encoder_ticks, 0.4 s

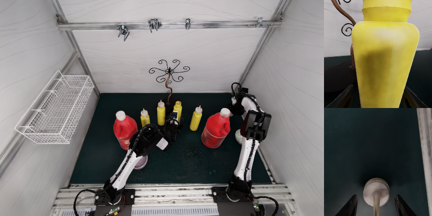R joints -17 140 120 -52 -2 -5, 522 -470 30, 30 -7 -95, -22 -98 0, 57. L joints -45 140 70 72 -30 0, 467 -48 86, 96 -27 2, -27 -96 2, 71. Camera -134 61 880, 64 -1 -76, -2 -100 0
1849,3642,3413,1456,2027,1991,57,1534,3637,2839,2862,1707,2046,71

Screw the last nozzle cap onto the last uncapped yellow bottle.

1852,3654,3406,1475,2031,1995,56,1535,3642,2845,2846,1714,2046,72
